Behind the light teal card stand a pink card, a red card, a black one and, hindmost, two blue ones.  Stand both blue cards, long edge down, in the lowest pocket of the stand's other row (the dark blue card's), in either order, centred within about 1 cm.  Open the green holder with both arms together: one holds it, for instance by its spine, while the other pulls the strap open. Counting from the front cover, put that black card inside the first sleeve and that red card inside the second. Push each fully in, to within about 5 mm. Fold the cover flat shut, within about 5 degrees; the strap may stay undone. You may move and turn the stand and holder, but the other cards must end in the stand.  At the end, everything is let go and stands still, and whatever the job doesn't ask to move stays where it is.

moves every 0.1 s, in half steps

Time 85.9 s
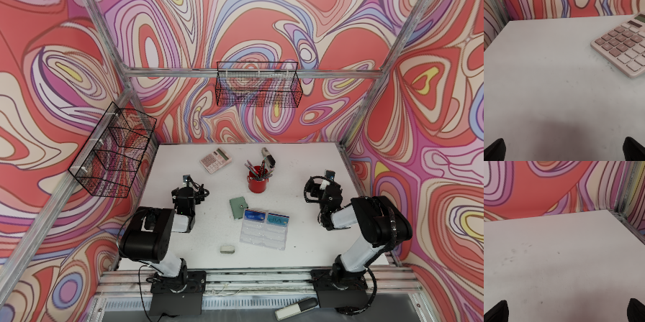C551 R598698383517525595598501483090 L439704376478543588598511519090

R480492480488494491460
R462482461477486480460
R446470443469482473460
R444468435464480467465
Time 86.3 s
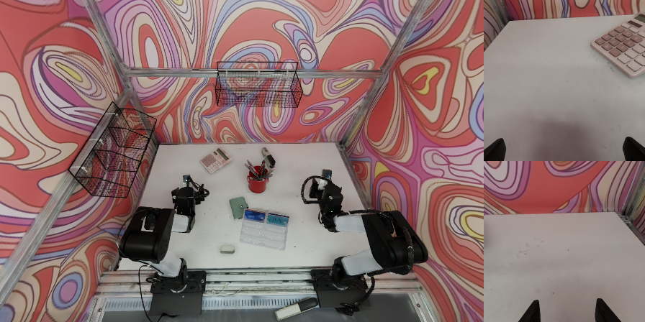C551 R591691378511529595599493491034 L439704376478543588598511519090

R448494429453482463474
R453506430447484461491
R454502432448484459500
R459496428450486458500
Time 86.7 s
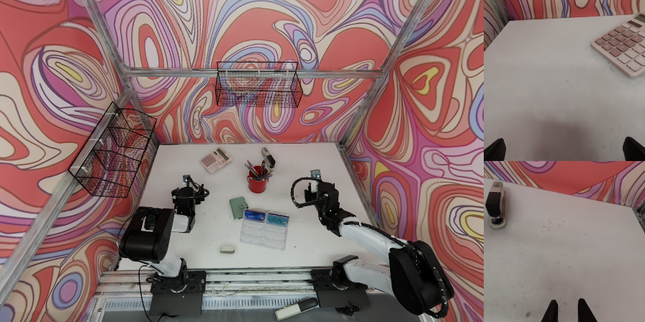C551 R580688369505546589597477506017 L439704376478543588598511519090

R461494424450486458500
R464492421451486457500
R467488419454486457500
R472488418454486457500
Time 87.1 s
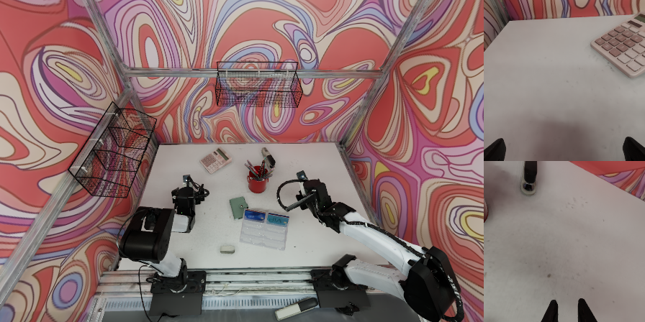C551 R570685359504562578590463525017 L439704376478543588598511519090

R472488418457486460500
R473492420458486462500
R473500420457482465500
R475500418458478469500
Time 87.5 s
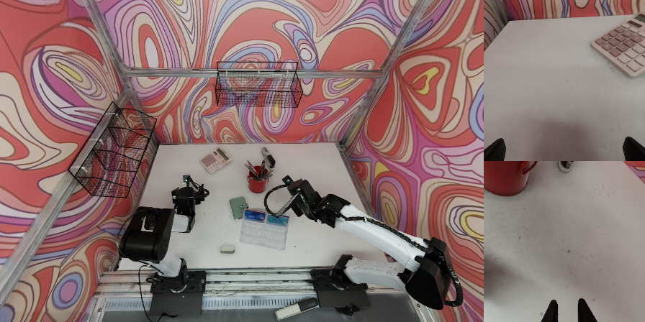C551 R561682349505575566578457544017 L439704376478543588598511519090

R471498421461474472500
R465498419459470476500
R460502419457468478500
R459502418457468478500
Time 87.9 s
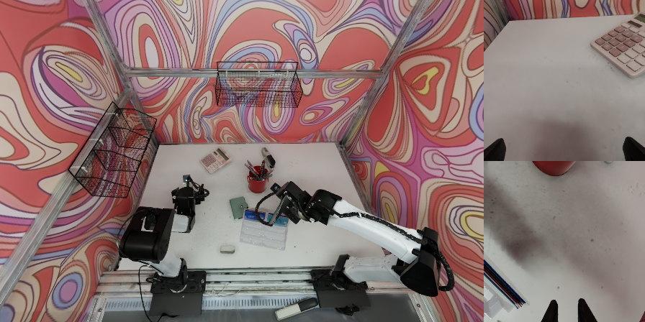C551 R553681340503584554567458562017 L439704376478543588598511519090

R459502418457466478500
R461502417459466476500
R465506419458464475500
R467512422458464475500
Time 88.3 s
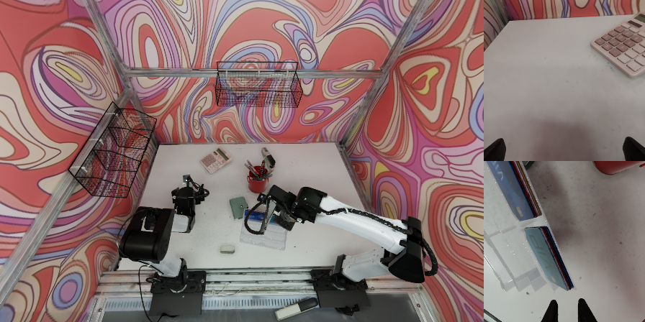C551 R543680330501592539551466579017 L439704376478543588598511519090

R476524430458462479500
R486530440461464482500
R495528451469468486500
R498526461474472490500
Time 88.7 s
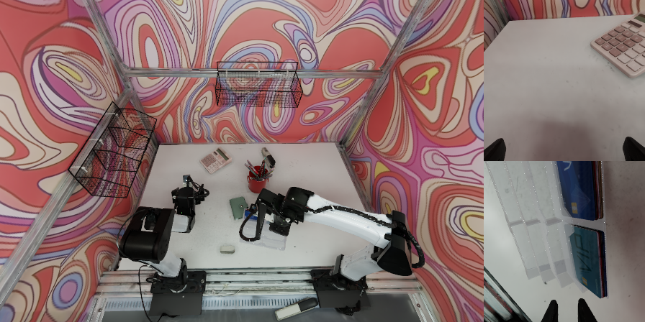C551 R538685323502598522534479592017 L439704376478543588598511519090

R498524468478476492500
R503526475481480492500
R504528479484484492500
R508528481485486491500
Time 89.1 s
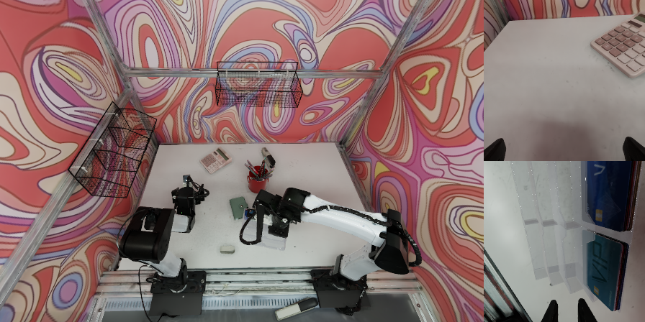C551 R536688321501599516526484595017 L439704376478543588598511519090

R508528481485486491500
R509528483485486491500
R509526483487488493500
R512520486489492493500
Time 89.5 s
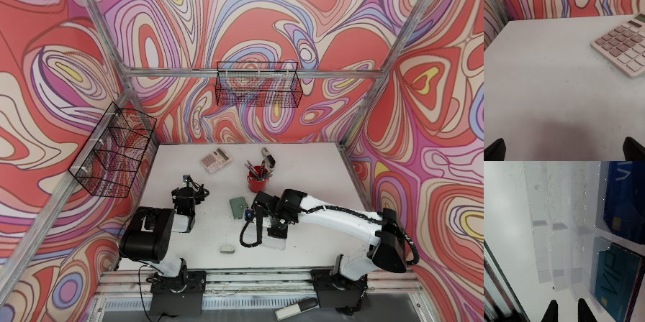C551 R535690319500599513520488597017 L439704376478543588598511519090

R513514487491494492500
R514512489493496491500
R515510491493498491500
R515510491493498491500
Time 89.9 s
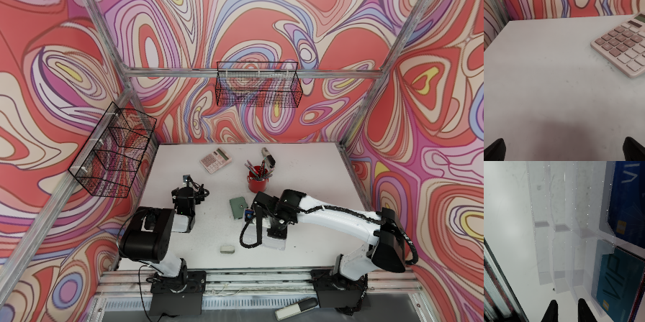C551 R535691319500599512519488598017 L439704376478543588598511519090

R515508491494498492500
R515506491494498492500
R517504492495500494500
R515504493495500494500
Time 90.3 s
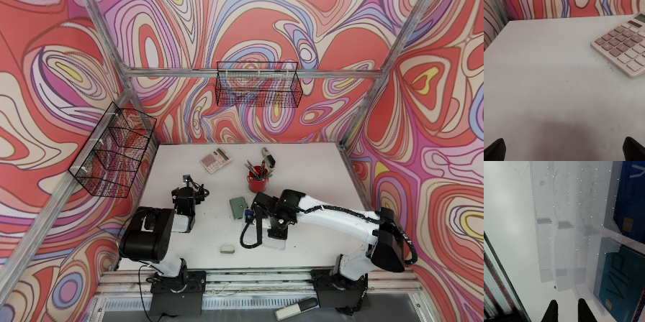C551 R536692318502599510518490598017 L439704376478543588598511519090

R509504495
R505502496
hold
hold
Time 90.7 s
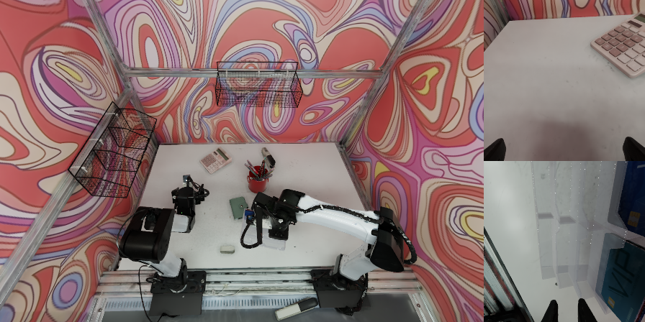C551 R537692318503600509518491598017 L439704376478543588598511519090

hold
R497520490492502503500
R495542481484504505500
R494560472476504506500
R486566473475506510500
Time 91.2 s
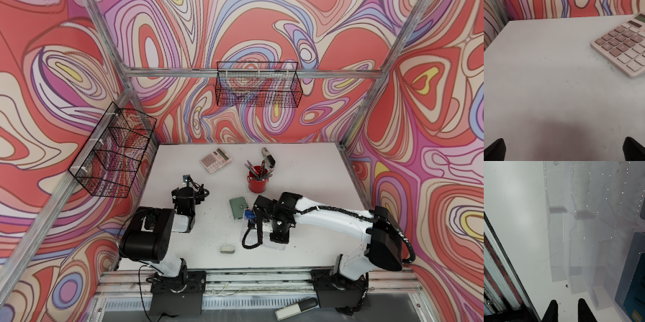C551 R539699314505600500519499598017 L439704376478543588598511519090

R479562476477506513500
R477560477478504514500
R475550484487504513500
R475546491494502512500
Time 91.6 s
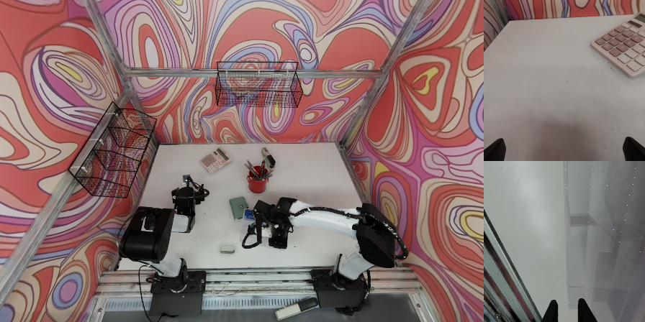C551 R538709311503599489521510597017 L439704376478543588598511519090

R478528497499502511500
R480514500500502510500
R482502504501502507500
R486500501
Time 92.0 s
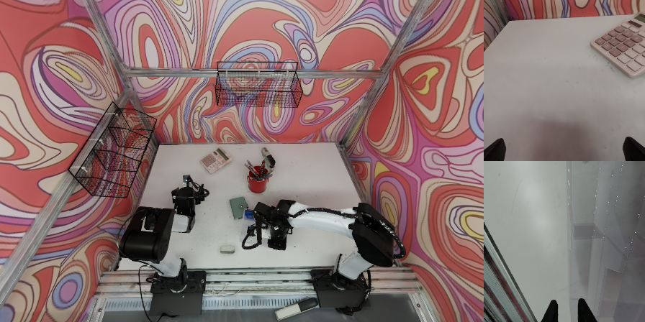C551 R537711310501599488521511597017 L439704376478543588598511519090

R489510499
R490520497
R493526498
R496526495
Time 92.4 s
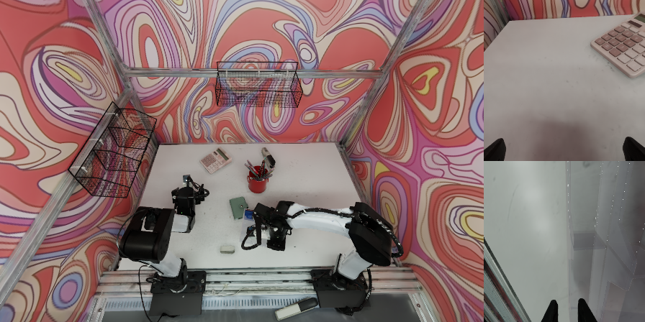C551 R537714310500599488521512597017 L439704376478543588598511519090

R495522496
R494520495
R494520495
R494520495
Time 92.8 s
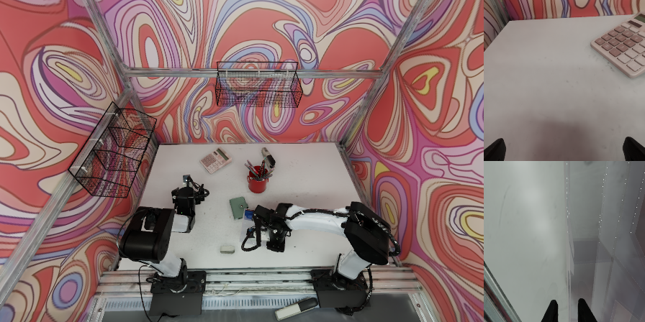C551 R537717310500599488522512597017 L439704376478543588598511519090

R494516495
R494508495
R496504495
R496502495
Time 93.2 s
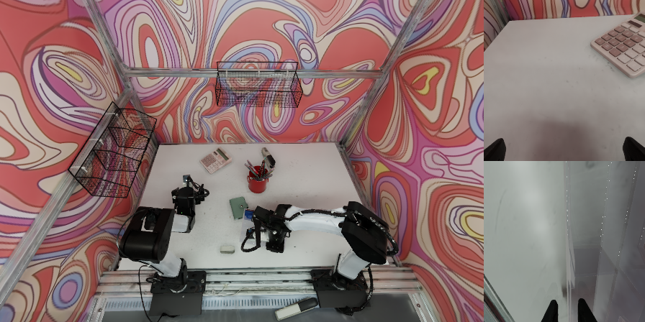C551 R536718310499599489522511597017 L439704376478543588598511519090

R499502496
R499502496
R499502496
hold
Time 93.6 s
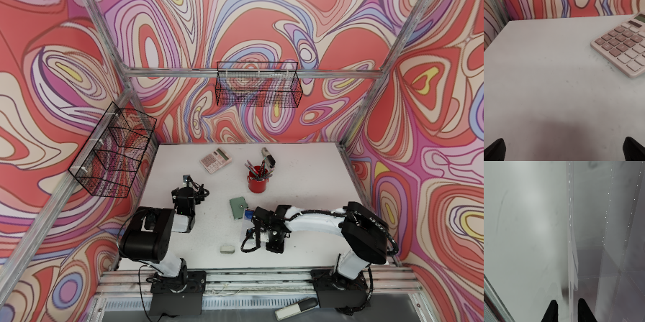C551 R536719310499599488522511597017 L439704376478543588598511519090

hold
hold
hold
R500500500500498500495 L509500493491508512500
R501500502500498500495 L521500484484516522500
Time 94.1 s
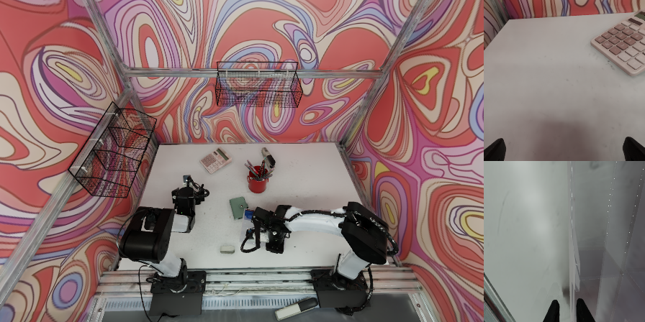C551 R536719309499599488522511597015 L439705375478543587598512518090

R501500502500498500493 L527500476477524533500
R501500502500500500494 L532494475477528538500
R501500502500500500495 L530500474475528542500
R501500502500500500495 L529504472472528545500
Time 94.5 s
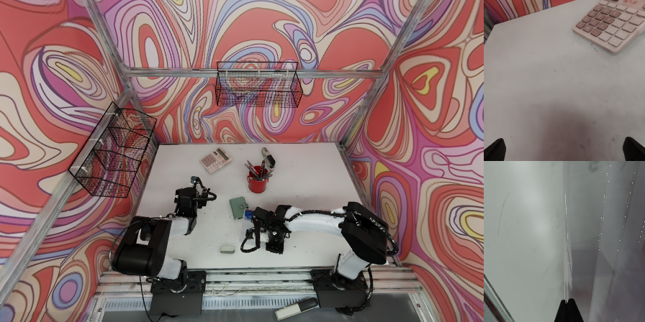C551 R536719310499599489522511597002 L444705371483550585596529502090

R515500509 L528502474472528545500
R525500513 L524496476472528545500
R539500518 L526494478473528544500
R551500524503498498505 L527498476472528545500
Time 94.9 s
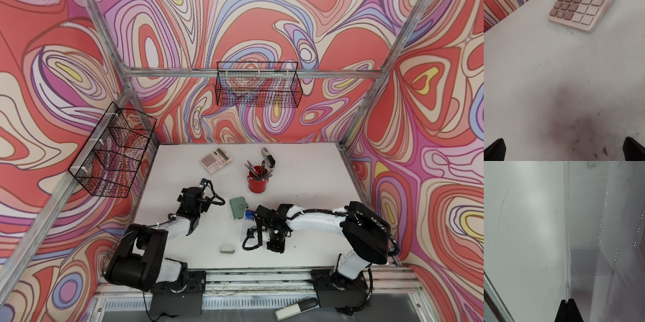C551 R537719310496599486522514596002 L449705367485558580587546483090

R569500533505496496500 L526500475472526545500
R581500539506496495500 L525498473473526546500
R593500544507496492500 L522496476474526545500
R596498545508494491500 L522494476474528545500
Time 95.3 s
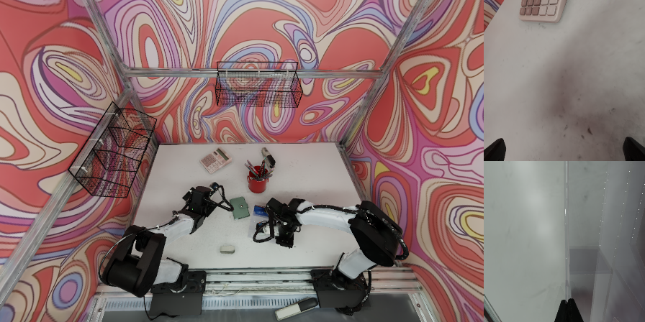C551 R546719315493599485523516596002 L455706364484565574572559463090

R597498544508492491500 L523494477475532540500
R599498542507490489500 L523494477475536537500
R600498541507490489500 L526492478477538536500
R599498540507488489500 L528492478476540534500
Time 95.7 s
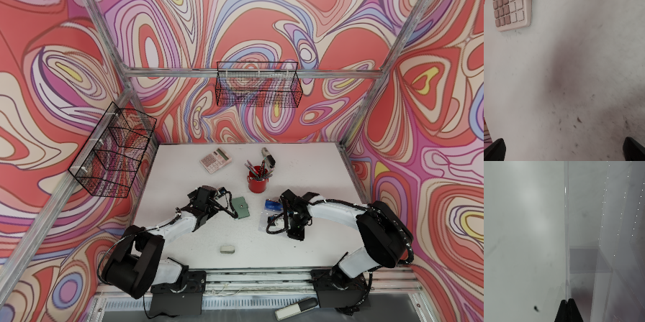C551 R558719322492599486524516596002 L459706361485571568553564445090

R599498537507488489500 L534492479477542533500
R599498537506488488500 L534494479476542531500
R599498537507488487500 L536498477475544530500
R598498538507488487500 L536500477473544531500
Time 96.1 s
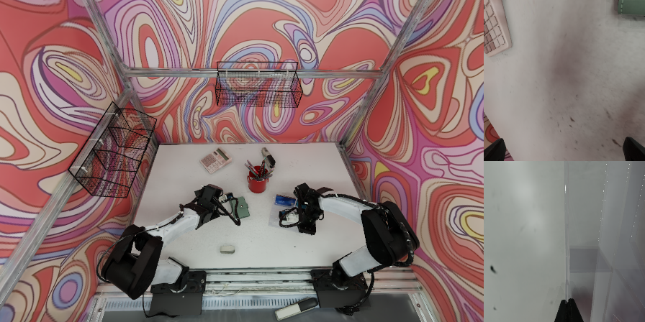C551 R570719328492599486524515596002 L464705359488576564532564430090

R598498538506486488500 L536504477472544532500
R598498538506488488500 L536506475470544533500
R596498539503486488500 L534506476470544533500
R593496542503486488500 L533506474472544532500
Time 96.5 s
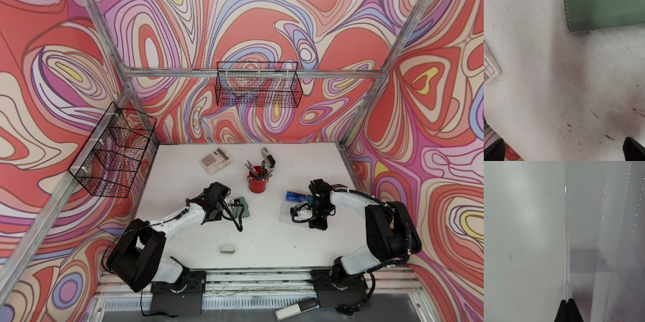C551 R582719332492599487524515596002 L471705357490581557507558419090

R594496546503486488500 L533506474472544532500
R500500500500500500500 L500500500500500500500
R500500500 L500500500500500500500
R479500489 L496500501
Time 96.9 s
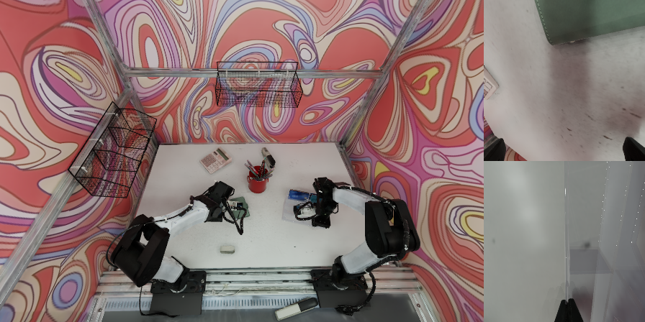C551 R585719334492599486523515596002 L473706356490583554497554416090

R492500493 L502494499
R488500491 L502494499
R488500491 L502494499
R488500491 L502494499
